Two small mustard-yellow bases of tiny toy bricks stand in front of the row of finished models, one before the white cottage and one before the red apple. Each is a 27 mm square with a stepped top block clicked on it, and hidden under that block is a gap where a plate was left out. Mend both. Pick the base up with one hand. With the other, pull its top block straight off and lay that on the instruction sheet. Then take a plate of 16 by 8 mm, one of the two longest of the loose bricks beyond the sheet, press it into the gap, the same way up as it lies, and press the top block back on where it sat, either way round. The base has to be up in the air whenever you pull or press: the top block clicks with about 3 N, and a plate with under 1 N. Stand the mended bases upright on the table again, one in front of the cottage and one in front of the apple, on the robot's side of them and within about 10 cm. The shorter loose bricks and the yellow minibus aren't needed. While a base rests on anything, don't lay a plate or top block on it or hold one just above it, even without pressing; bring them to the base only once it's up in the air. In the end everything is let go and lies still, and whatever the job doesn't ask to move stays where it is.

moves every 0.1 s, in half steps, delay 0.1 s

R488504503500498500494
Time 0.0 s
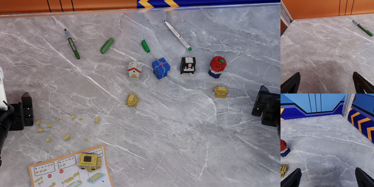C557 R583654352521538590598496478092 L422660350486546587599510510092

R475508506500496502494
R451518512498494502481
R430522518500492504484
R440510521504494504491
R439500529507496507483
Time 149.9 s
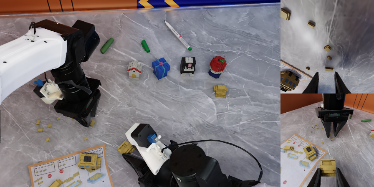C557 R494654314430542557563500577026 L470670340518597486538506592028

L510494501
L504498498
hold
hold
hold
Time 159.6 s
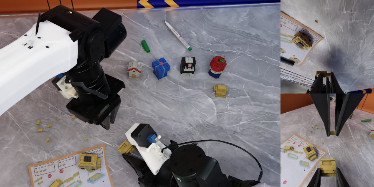C557 R494654314430542557563500577026 L484648326521597486560498580014

L522510460492506501500
L517512465492504501500
L515512469492502501500
L512510475494500499500
L512510477494500499500
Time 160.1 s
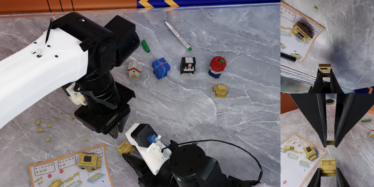C557 R494654314430542557563500577026 L488648321521597484564499577014

L514510477494498499500
L516512477494498499500
L514512481494498501500
L509512485494498501500
L505510488494498501500
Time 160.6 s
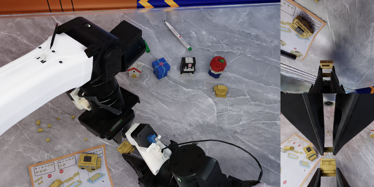C557 R494654314430542557563500577026 L490648318520597484565499576014

L503510492
L503510492
L503510492
L505510494
L503510494
L501510494
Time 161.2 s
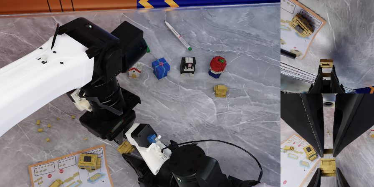C557 R494654314430542557563500577026 L491648318521596483564500577014

L500510496
L498510498
L498508500
L498508500
L498508500
L500506500
L500506500
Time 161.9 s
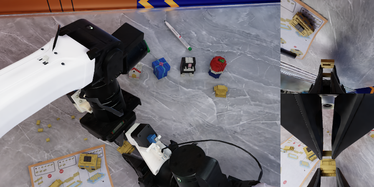C557 R494654314430542557563500577026 L491648317521596482564501577014

hold
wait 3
L500500498500500498500
L502502498
L505504494500498496500
L506504495503498494500
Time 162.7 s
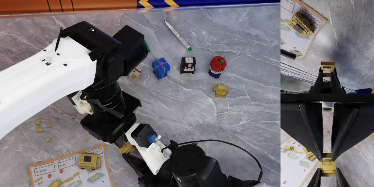C557 R494654314430542557563500577026 L491650317520596481564501577014

L508506495503498494500
L508502499505500494500
L506496503505500494500
L502494502504498496500
L502492502
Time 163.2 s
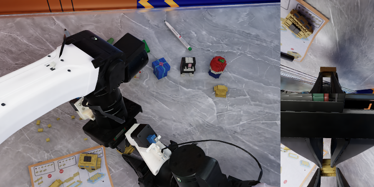C557 R494655313430542557563501578026 L492653316522596480564501577014

L500490502
R500496500 L500488502
R500496500 L500488502
R500496500 L500488502
R500496500 L498488500
R500496500 L498488500
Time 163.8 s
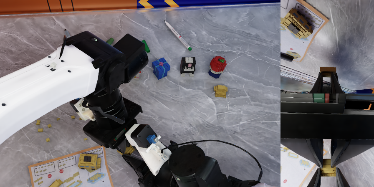C557 R494655313430543557563500578026 L492654316522596480564501577014

L500490502
L500492504
L500494502
L502494502
L502496502
L502496502
L502496502
L502496502
hold
L502496502
L502496502
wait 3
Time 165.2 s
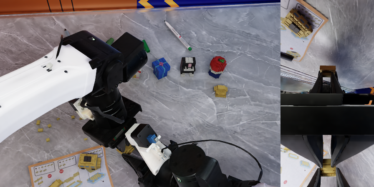C557 R494654313429542557563501578026 L492653316523596482563500577014

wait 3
L498502500
L498502498
L498506498
L498510498
L498518496
L499524494
L499526492
L499528494
L499526494
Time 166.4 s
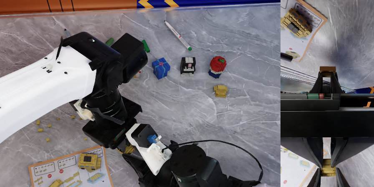C557 R494654313430542557563500577026 L492653316523596482563499577014

L499526494
L497522494
R498496502 L496520496
R498496502 L496520496
R498496502 L497520494
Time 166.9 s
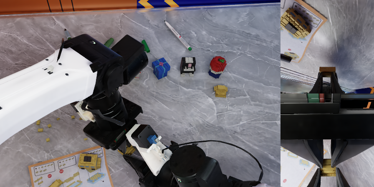C557 R494655313430543557563500577026 L493654316524596483563498577014

R498494502 L496518496
R496494502 L496512496
R496492502 L496508498
R496490504 L494508497
R496490504 L496506498
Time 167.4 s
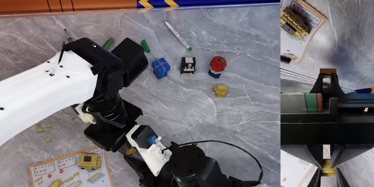C557 R495656313430544557563500577026 L493655315524595482563498577014

R496490504 L496506498
R496490504 L496506498
R496490504 L496506498
R496490504 L496506498
R496490504 L498506498
R496490502 L498504498
R496490502 L498504500
R496490502 L498504500
R496490504 L498504500
R496490502 L498504500
R496490502 L498504500
R496490502 L498504500
R496490504 L498504500
R496492504
R496492502 L500504498
R496492502 L500502498500502500507
R496492504 L498500500
R496492502 L498498500500500500514
R496492502 L498494500
R496490502 L498490500
R496490502 L498486504500502500493
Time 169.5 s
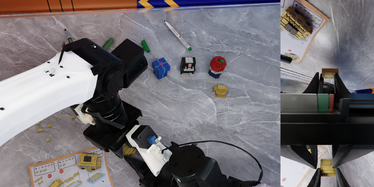C557 R495656313431544557563500577026 L492656315523595482563499577027

R496492502 L497478506502502498493
R496492502 L495470508
R498494504 L477464506500502500504
R500496502 L461460505
L436466492502502502515
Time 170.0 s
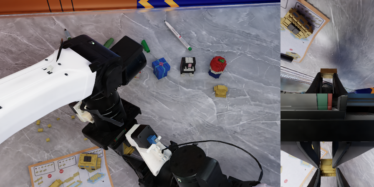C557 R494654313429542557563501578026 L492654315524595481563500577023

R502504500 L413472484506502505513
R504508500 L409480480507502507507
R506514501497502494490 L414490476508504505509
R512530495493502489490 L426492475510506501509
R519548488487500483490 L433490480514506495505
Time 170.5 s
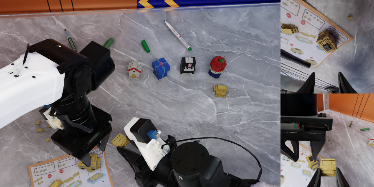C557 R491648315426534559563501578026 L475656310518596477562507578043

R521552488487500483490 L439496487517506493500
R519552486487500483490 L444508493519508492500
R519546488487500483490 L448516495519508494500
R515540489489500487490 L469504505517508491500
R511528493493500491490 L481502514519508492500
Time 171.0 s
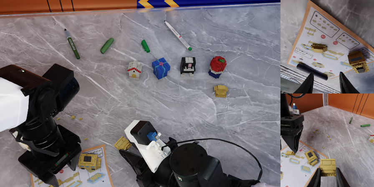C557 R493652314428539558563501578026 L460662302515596476562510578045

R506514495 L486502517519506490500
R502506498 L483506513517506491500
L487502513517504491500
L492496519519506492500
L496490520519504492500
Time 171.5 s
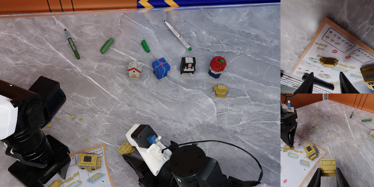C557 R494655313430542557563500578026 L455668300515596477562509578045

L498490522517504493500
L500490522517504493500
L500492522515504493500
L500494520515504493500
L502490520515504493500
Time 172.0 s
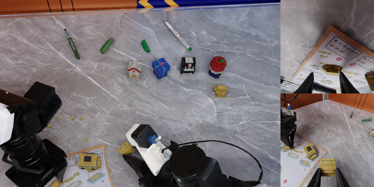C557 R494655313430542557563501577026 L453671299515597479563507577045

L504486520513504493500
L506482523513502493500
L506482523513502493500
L506482523513502493500
L506482523513502493500
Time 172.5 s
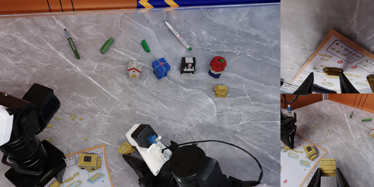C557 R494655313430542557563501577026 L453672299515597479564506577045

L506482519510502495500
L507484513508502495500
L505488510
L505492508
L503496506
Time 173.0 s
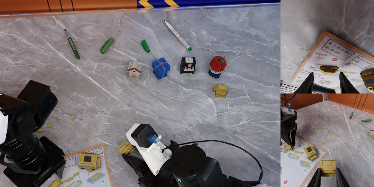C557 R494654313429542557563501577026 L453670301517597484564502577045

L503496506
L503496506
L504496504
hold
hold
hold
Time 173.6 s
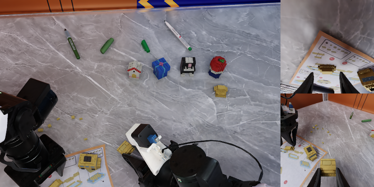C557 R494654313429542557563501577026 L453669302517597485564500576045

L504504496
L506508495
L508514495
L509518493
L509520489
L505526484
L502532480492498503500
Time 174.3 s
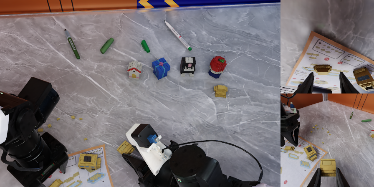C557 R494654313429542557563501577026 L455670304519597488565497576045

L498530480492498503500
L498530480492498503500
L498528480492498503500
L498526480492498503500
L498524480492500503500
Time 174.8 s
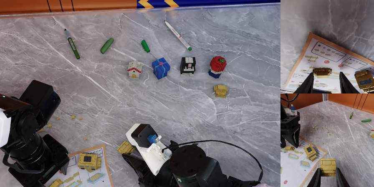C557 R494654313429542557563501577026 L455671303519597488565497576045

L498522478490500503500
L498520478490498505500
L498520478490500505500
L498516482492498503500
L497510488
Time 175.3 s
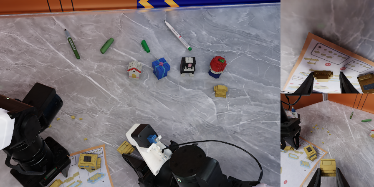C557 R494654313429542557563501577026 L455673303518597486565499576045

L495510490
L495510490
L495508490
L497508490
L495508490
L495508490
L495508490
L497508490
L497508490
L495508490
L497504492
L497498492
L497494492
L497490492
L497490492
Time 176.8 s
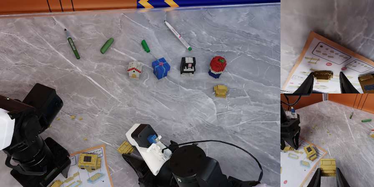C557 R494654313429542557563501577026 L455673302518597486564499577045

L497488492
L498488496
L498488498
L498488500
L500488502
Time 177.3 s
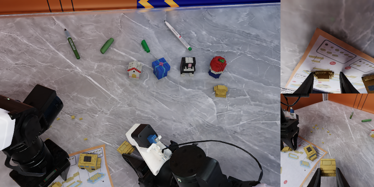C557 R494654313429542557563501577026 L455673301518597484564501577045

L500488502
L500488502
L500488504
L501490506
L501490508
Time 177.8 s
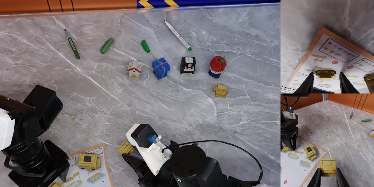C557 R494654313429542557563501577026 L455672300517597483564502577045

L501494508
L501494508
L501496508
L501496506
L502498504
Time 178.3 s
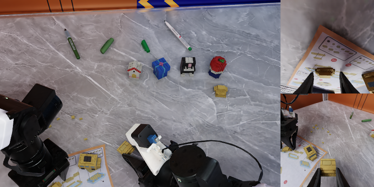C557 R494654313429542557563501577026 L455672300518597483564501577045

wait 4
L500502498
hold
L498504496
L499504494
L499508492
L499512492
L497516492
L497518490
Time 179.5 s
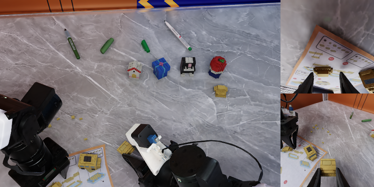C557 R494654313429542557563501577026 L455671301518597485564500577045

L495522488
L495524486
L495522486
L495520486
L495518486
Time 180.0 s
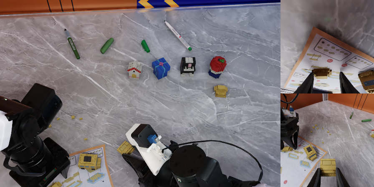C557 R494654313429542557563501577026 L455672302519597487564498577045

L493518485
L495516488
L497510492
L498506496
L498504496
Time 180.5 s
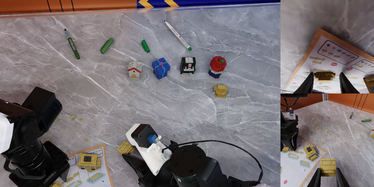C557 R494654313429542557563501577026 L455673300518597485564500577045

L498504496
L498504496
L498504496
L498504496
L498504498
L498502496
L498502496
L500502498
L498502498
L498504498500500500492
L498504496500500500492
L498504496498500502490
L496504496498500502494
L496504496
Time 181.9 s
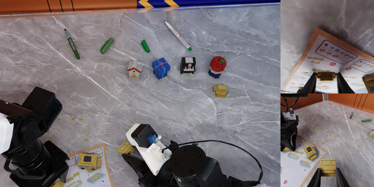C557 R494654313429542557563501577026 L455674300519597485564499577035

L494504495
L496504496
L496504496
L496504496498500504494
L496504496498500504494
L496504496498500504494
L496504496498500502505
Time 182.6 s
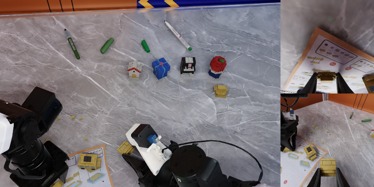C557 R494654313429542557563501577026 L455674300519597485564499577034

L496504496
L496504496498500502490
L496504496
L496504496
L496504496
L496504496
L496502496
L496500496
L496496496
L496490496
L496486496
L496482496
L496482496
L496482496
L496482498
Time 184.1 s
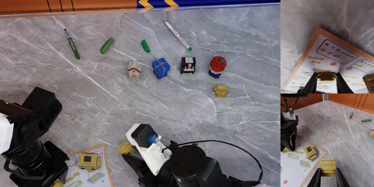C557 R494654313429542557563501577026 L455674300519597485564499577034

L496482500
L498482502
L501484510
L507486517508502499490
L506490519508502497490
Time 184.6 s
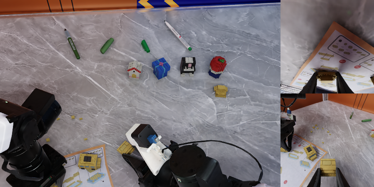C557 R494654313429542557563501577026 L454672298517597481564504577034

L505494512506500499490
L503498506
L504500504
L504500504
L504502504
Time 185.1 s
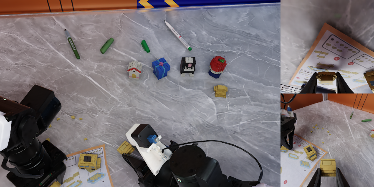C557 R494654313429542557563501577026 L454671299517597483564502577034

hold
hold
hold
hold
hold
